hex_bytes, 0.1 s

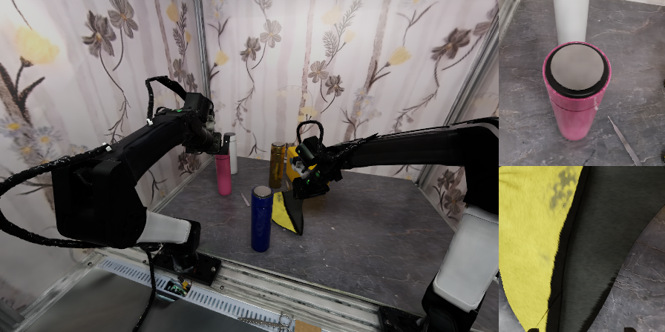R 186 412 535, -14 87 46, 95 -1 30, 45. L -130 273 627, 14 62 77, 99 -4 -15, 101. Camera 536, 0 48 88, 100 0 0

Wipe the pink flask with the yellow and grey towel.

8197CC80980A7E07ED9B17F27F88168047DF818000
